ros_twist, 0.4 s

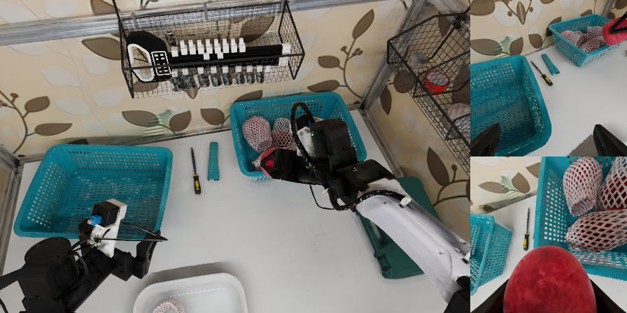R 486 -170 170, 59 44 -68, 0 -84 -54, 69. L 383 156 206, 71 -53 -46, -58 -81 3, 94. Camera 146 -1 791, 52 -10 -85, -20 -98 0

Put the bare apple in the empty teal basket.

right_twist: {linear: {x: -0.106, y: 0.212, z: 0.012}, angular: {x: 1.10, y: 0.37, z: 0.03}}
right_gripper: {position: 0.063}
left_twist: {linear: {x: 0.025, y: -0.145, z: 0.055}, angular: {x: -0.11, y: -0.10, z: -0.85}}
left_gripper: {position: 0.094}
